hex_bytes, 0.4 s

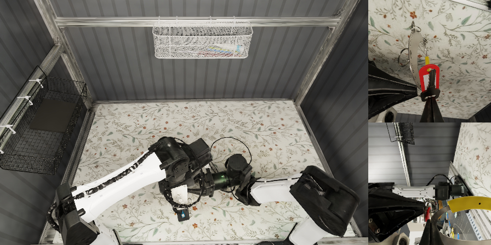R -2 699 288, -98 2 -21, 2 100 1, 2. L -35 678 288, -3 99 15, -97 0 -22, 2. Camera 884, -1 77 63, 100 1 0

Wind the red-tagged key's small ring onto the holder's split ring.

7ED7E98088087CD7DEFFF7FB7F080480B7FE80FD7E
